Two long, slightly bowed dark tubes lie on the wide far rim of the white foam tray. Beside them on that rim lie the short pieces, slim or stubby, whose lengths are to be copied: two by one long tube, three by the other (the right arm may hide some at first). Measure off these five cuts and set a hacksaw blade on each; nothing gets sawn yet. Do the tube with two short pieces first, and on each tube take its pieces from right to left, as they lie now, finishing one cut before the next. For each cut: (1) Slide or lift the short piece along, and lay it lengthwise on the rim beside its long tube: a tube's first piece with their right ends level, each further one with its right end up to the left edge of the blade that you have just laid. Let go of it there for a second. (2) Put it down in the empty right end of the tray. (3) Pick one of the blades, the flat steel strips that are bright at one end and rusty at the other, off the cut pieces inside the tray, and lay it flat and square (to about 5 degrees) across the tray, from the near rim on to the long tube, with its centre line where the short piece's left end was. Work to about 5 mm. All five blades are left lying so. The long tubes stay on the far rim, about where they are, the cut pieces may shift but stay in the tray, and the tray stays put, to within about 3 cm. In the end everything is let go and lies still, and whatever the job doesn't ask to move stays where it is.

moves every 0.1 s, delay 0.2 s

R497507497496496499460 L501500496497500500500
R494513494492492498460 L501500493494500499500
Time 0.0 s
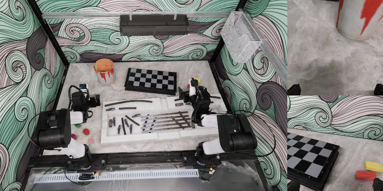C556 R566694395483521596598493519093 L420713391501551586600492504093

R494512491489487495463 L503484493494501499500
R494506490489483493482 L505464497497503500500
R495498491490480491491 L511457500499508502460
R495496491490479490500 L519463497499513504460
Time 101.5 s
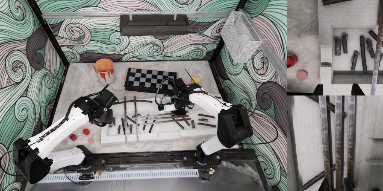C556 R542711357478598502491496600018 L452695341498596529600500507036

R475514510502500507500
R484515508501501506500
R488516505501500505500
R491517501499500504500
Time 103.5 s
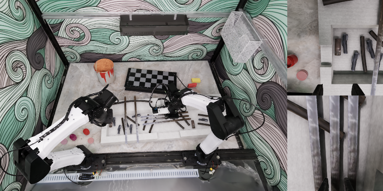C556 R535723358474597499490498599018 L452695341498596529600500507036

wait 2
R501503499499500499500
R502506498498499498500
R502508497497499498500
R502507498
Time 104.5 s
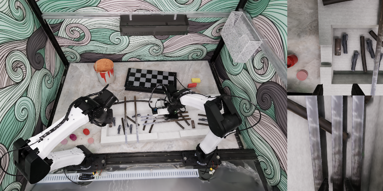C556 R535726357475597496490501599018 L452695341498596529600500507036

R501502499
hold
hold
hold
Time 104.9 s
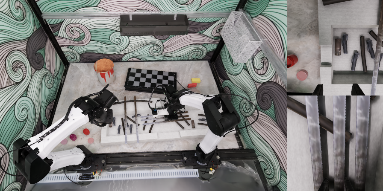C556 R535727356476597494490503599018 L452695341498596529600500507036

hold
hold
hold
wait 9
R500500502501500501488
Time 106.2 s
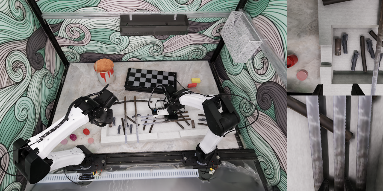C556 R535727356477597494490503599018 L452695341498596529600500507036

R500500502501500501488
R500500501501500501495
hold
hold
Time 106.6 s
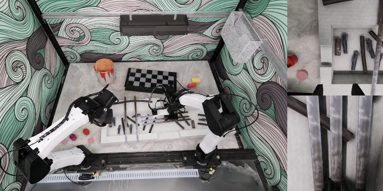C556 R535727356477597494489503599011 L452695341498596529600500507036

R499492503
R499485504
R501470501499501500490
R502459498498501499490
R504450495
R506448491
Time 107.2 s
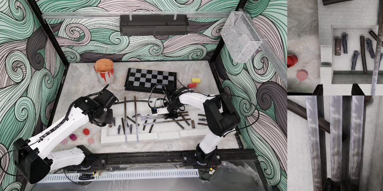C556 R534723357476597495489503599011 L452695341498596529600500507036

R515462491498507499490
R523475491498513499490
R532489494498520499490
R537497497498525500490
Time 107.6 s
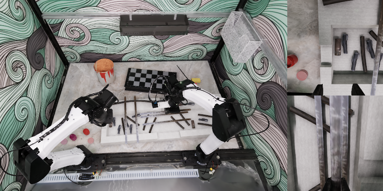C556 R535709358475597498491500600011 L452695341498596529600500507036

R539502496497528500490
R538502498498529500490
R536501500499529500490
R536501501500529500490
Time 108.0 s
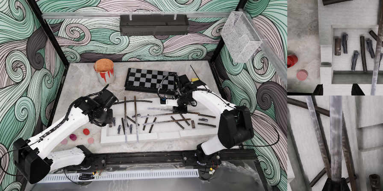C556 R546707358475597502514501599011 L452695341498596529600500507036

R537502501500529500490
R537502502500529501490
R536502502500529501490
R536502503501529501490
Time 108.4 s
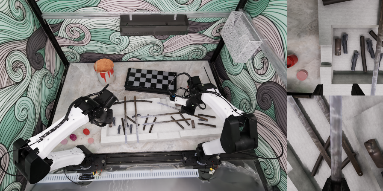C556 R558707358476597509541502591011 L452695341498596529600500507036

R535502502501529501490
R536501503501529500490
R536501503501529500490
R536502503501529500490
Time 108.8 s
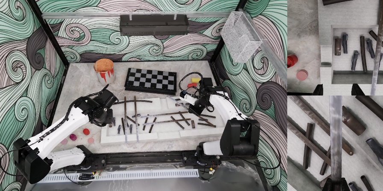C556 R570708359479597515566503575011 L452695341498596529600500507036

R537502502501529500490
R537502503502529500490
R537501503502529500490
R537501504502529500490
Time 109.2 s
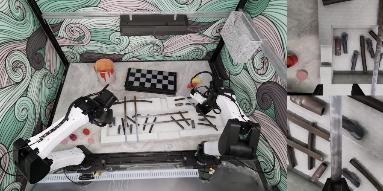C556 R581708360484597520584503554011 L452695341498596529600500507036

R538501505502529500490
R537502506503528500490
R527502506502521500490
R521508507502516500490
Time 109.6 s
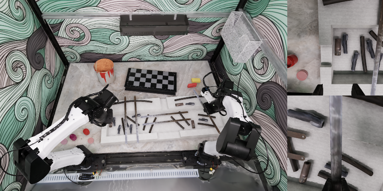C556 R593708361490596525596503528011 L452695341498596529600500507036

R517512507502513500490
R515512506502511499490
R510514503501508500490
R506514502501506500490
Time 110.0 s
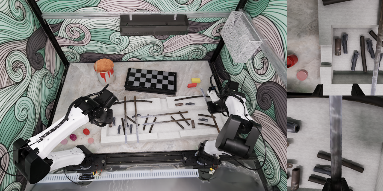C556 R599710362493596528599503514011 L452695341498596529600500507036

R505514501501505500490
R504514501500504500490
R504512501500504500490
R503511500500503500490
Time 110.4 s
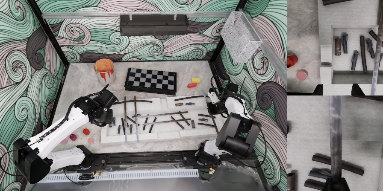C556 R600713362494596528599503511011 L452695341498596529600500507036

R502511497499503501490
R502509497499503501490
R502507498499503500490
R502505499499503500490
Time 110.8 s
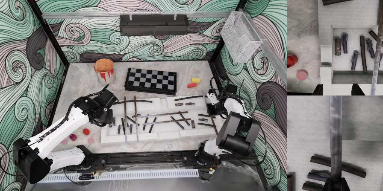C556 R600716362494596528599503511011 L452695341498596529600500507036

R502505500499503500490
R502505500500503500490
R503504500500503500490
R502503499
R502502500
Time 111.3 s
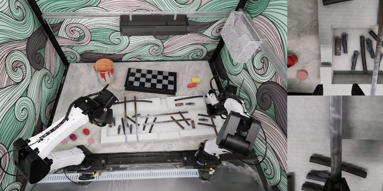C556 R600716362494596527599503510011 L452695341498596529600500507036

R502502500
R501501500
hold
hold
